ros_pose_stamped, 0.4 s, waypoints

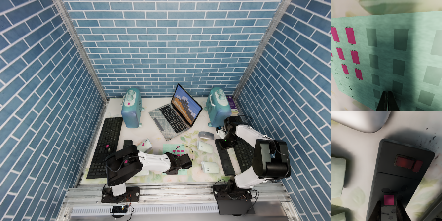R 247 -323 44, -1 0 -100, 27 -96 0, 21. L 167 20 15, 43 -4 -90, -90 1 -43, 0. Camera -129 64 884, 64 -1 -77, -2 -100 0
right_pose: {position: {x: 0.2469, y: -0.3230, z: 0.0442}, orientation: {x: 0.991, y: 0.135, z: -0.005, w: 0.001}}
right_gripper: {position: 0.0206}
left_pose: {position: {x: 0.1671, y: 0.0198, z: 0.0148}, orientation: {x: -0.684, y: 0.695, z: -0.167, w: 0.143}}
left_gripper: {position: 0.0000}

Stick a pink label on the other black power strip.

right_pose: {position: {x: 0.2530, y: -0.3230, z: 0.0508}, orientation: {x: 0.991, y: 0.137, z: 0.005, w: 0.000}}
right_gripper: {position: 0.0205}
left_pose: {position: {x: 0.1633, y: 0.0213, z: 0.0079}, orientation: {x: -0.686, y: 0.698, z: -0.154, w: 0.133}}
